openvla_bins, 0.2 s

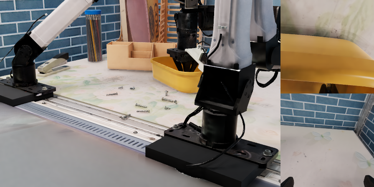R 393 -87 862, 70 -3 71, 71 6 -70, 94. L 136 -46 1041, 1 95 30, -87 15 -47, 3. Camera 296, 0 -96 -30

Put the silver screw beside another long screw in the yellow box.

128 128 128 128 128 128 255 128 128 129 128 128 128 0
